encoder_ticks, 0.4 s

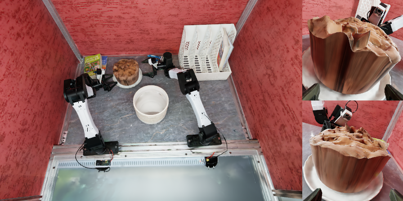R joints 17 161 116 41 -76 -18, 528 20 70, -3 100 -4, 97 4 26, 89. L joints 13 136 63 49 78 8, 465 240 50, 40 -91 -9, -87 -41 27, 86. Camera -198 18 957, 46 -3 -89, -8 -100 -1
2239,3881,3372,2515,1189,1843,89,2198,3598,2769,2606,2933,2135,86

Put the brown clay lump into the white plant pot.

2247,3921,3439,2441,1158,1817,89,2204,3592,2780,2615,2953,2117,86
